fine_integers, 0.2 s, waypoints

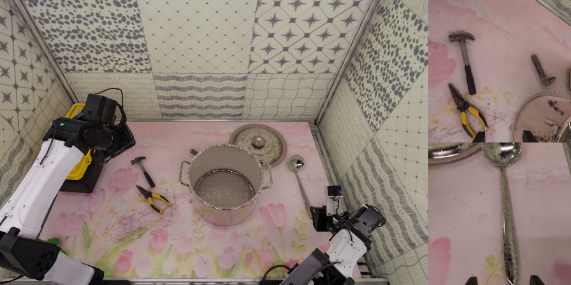R 234 -422 93, 76 7 -64, 4 -100 -7, 42. L 364 211 288, 54 -13 -83, 36 -86 36, 30. Camera -117 -55 884, 63 -1 -77, 0 -100 1
23426,-42186,9268,-27778,-45,-12892,4197,36433,21121,28779,26953,6655,7506,3003

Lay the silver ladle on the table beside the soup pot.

24381,-42785,11003,-27683,-793,-13977,4202,36444,21118,28788,26937,6639,7530,2996
